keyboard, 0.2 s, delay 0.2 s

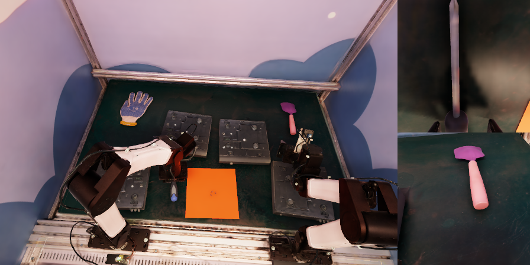R 401 768 443, 18 45 87, 98 1 -21, 98. L -81 828 319, 0 100 -1, 100 0 10, 38. Camera 851, 1 84 55, 100 -2 0

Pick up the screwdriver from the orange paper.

L> x1
